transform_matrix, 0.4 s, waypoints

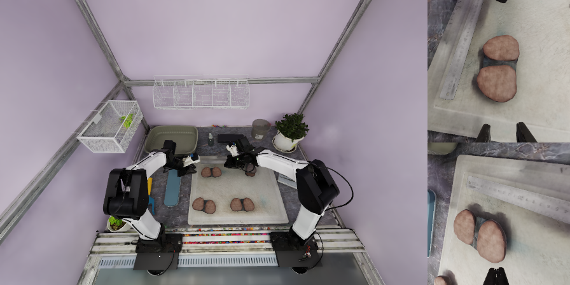R 356 -16 89, 20 58 -79, 24 -81 -53, 0. L 331 168 89, 10 -69 -72, -99 -16 2, 23. Camera -52 57 795, 63 0 -77, -1 -100 -1
right matrix: 0.950 0.240 0.199 0.356 0.084 -0.812 0.578 -0.016 0.300 -0.532 -0.792 0.089; gripper: 0.000
left matrix: 0.130 -0.986 0.102 0.331 -0.703 -0.164 -0.691 0.168 0.699 0.018 -0.715 0.089; gripper: 0.023

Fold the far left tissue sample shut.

right matrix: 0.951 0.241 0.193 0.347 0.088 -0.812 0.577 0.026 0.296 -0.531 -0.794 0.067
left matrix: 0.158 -0.980 0.119 0.329 -0.699 -0.196 -0.688 0.164 0.698 0.025 -0.716 0.043; gripper: 0.022
